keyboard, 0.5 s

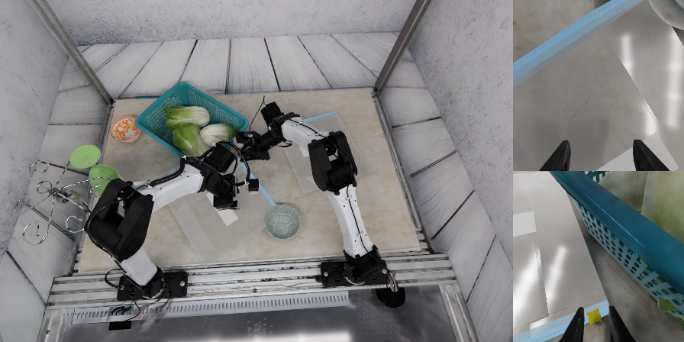R -49 869 514, -78 59 -21, -26 -1 96, 23. L -68 863 342, 40 92 0, 5 -2 -100, 51. Camera 912, 0 89 46, 100 0 0

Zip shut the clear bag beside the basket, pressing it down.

R> d1 f10 L> x1
